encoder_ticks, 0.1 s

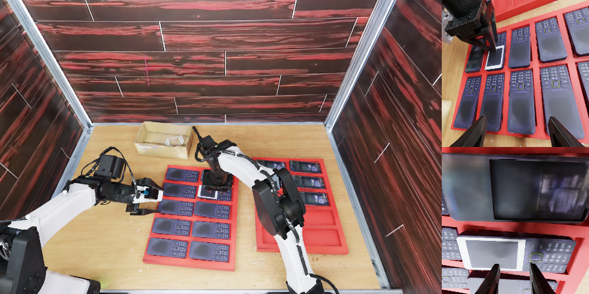R joints 34 123 101 -62 -5 37, 356 -50 58, 3 12 -99, -5 -99 -12, 30. L joints -9 83 53 -36 44 84, 282 136 125, 15 -74 -66, -94 9 -32, 65. Camera -109 -79 879, 63 1 -77, 0 -100 -1
2433,3452,3202,1337,1989,2468,30,1940,2998,2647,1638,2554,3004,65

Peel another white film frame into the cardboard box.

2429,3444,3192,1340,1990,2481,30,1940,2998,2647,1638,2554,3004,64
